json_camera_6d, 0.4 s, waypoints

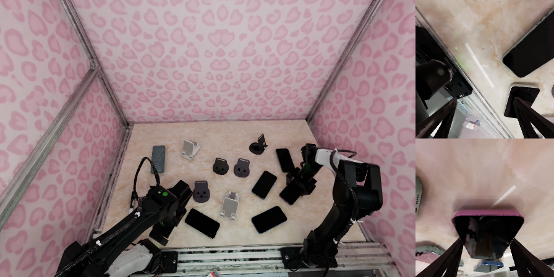R 424 239 917, -12 72 68, 67 56 -49, 71. L -146 349 737, -7 69 72, 45 -63 64, 90. Camera 875, 0 -64 -77
{"right": {"position": [0.424, 0.239, 0.917], "rotation": [0.734, -0.399, 0.549, 0.669, 0.563, -0.485], "gripper": 0.071}, "left": {"position": [-0.146, 0.349, 0.737], "rotation": [-0.889, -0.369, 0.271, 0.453, -0.625, 0.635], "gripper": 0.090}}

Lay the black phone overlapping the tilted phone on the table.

{"right": {"position": [0.424, 0.239, 0.913], "rotation": [0.734, -0.396, 0.551, 0.669, 0.558, -0.491], "gripper": 0.086}, "left": {"position": [-0.146, 0.349, 0.737], "rotation": [-0.889, -0.369, 0.271, 0.453, -0.624, 0.637], "gripper": 0.090}}
